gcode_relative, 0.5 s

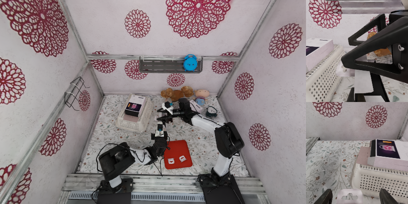R 369 20 222, 10 97 -24, 99 -10 0, 62. L 307 25 185, 99 -8 -6, -8 -100 -2, 2. Camera -119 87 937, 65 -3 -76, -5 -100 0

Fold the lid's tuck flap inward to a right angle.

T1 G91 G1 X-0.6 Y-0.3 Z-0.3 A0.0 B0.0 C0.0 S62.3
T2 G91 G1 X-0.2 Y0.2 Z0.0 A0.0 B0.0 C0.0 S0.0
